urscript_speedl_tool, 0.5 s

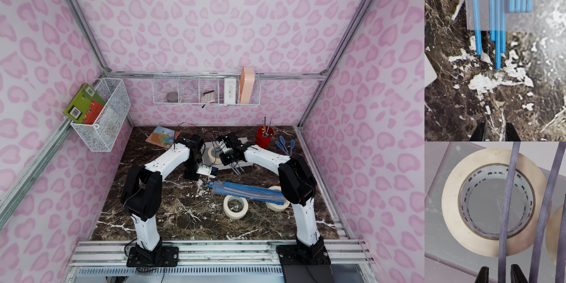R 72 804 551, -27 86 43, 86 1 51, 19. L -73 772 415, 14 99 -3, -18 0 -98, 18. Camera 871, 0 77 64, 100 0 0

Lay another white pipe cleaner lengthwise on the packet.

speedl(in_tool([-0.002, 0.000, 0.001, 0.00, 0.00, -0.02]), a=5) # right
rq_move(255) # right
speedl(in_tool([0.000, 0.000, 0.000, 0.00, 0.00, 0.00]), a=5) # left
rq_move(204) # left
